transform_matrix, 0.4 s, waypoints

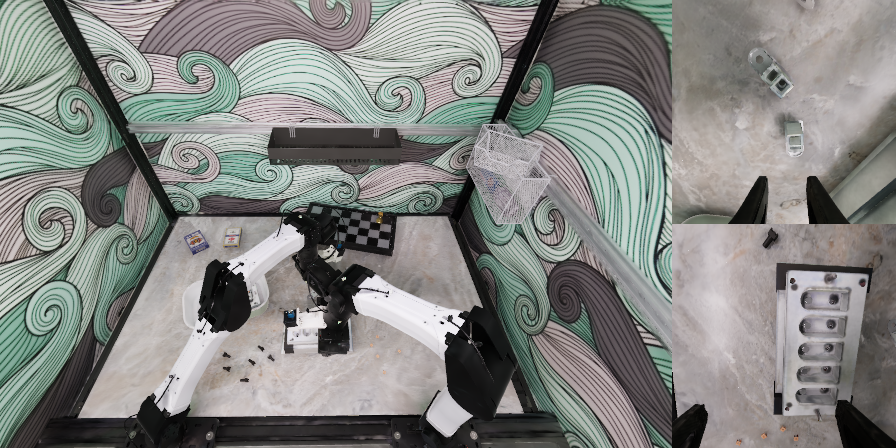R 194 -46 129, -1 25 -97, 100 6 1, 90. L 389 -1 74, 2 -4 -100, -84 -54 1, 27. Camera -123 -65 854, 69 -1 -72, 0 -100 1
right matrix: -0.063 0.998 -0.006 0.194 0.966 0.062 0.250 -0.046 0.250 0.010 -0.968 0.129; gripper: 0.090
left matrix: 0.544 -0.839 0.018 0.389 -0.838 -0.544 -0.043 -0.001 0.046 0.009 -0.999 0.074; gripper: 0.027

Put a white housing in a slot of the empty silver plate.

right matrix: -0.063 0.998 0.000 0.194 0.965 0.060 0.254 -0.044 0.254 0.016 -0.967 0.128; gripper: 0.091
left matrix: 0.581 -0.814 -0.003 0.388 -0.814 -0.581 0.008 -0.011 -0.009 -0.002 -1.000 0.047
